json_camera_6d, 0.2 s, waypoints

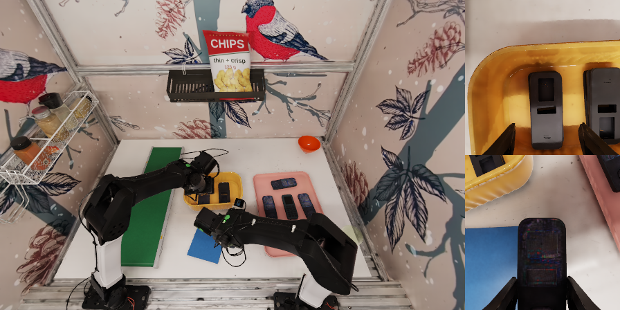R 0 278 791, 8 30 95, 95 25 -16, 46. L -128 143 924, 3 34 94, 100 -6 -1, 62. Camera 847, -1 -68 -74
{"right": {"position": [0.000, 0.278, 0.791], "rotation": [0.286, -0.920, 0.267, 0.955, 0.251, -0.160], "gripper": 0.046}, "left": {"position": [-0.128, 0.143, 0.924], "rotation": [-0.057, -0.938, 0.342, 0.998, -0.063, -0.006], "gripper": 0.062}}

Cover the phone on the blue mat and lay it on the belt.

{"right": {"position": [-0.035, 0.280, 0.790], "rotation": [0.419, -0.881, 0.222, 0.894, 0.357, -0.270], "gripper": 0.035}, "left": {"position": [-0.128, 0.143, 0.924], "rotation": [-0.057, -0.938, 0.342, 0.998, -0.063, -0.006], "gripper": 0.061}}
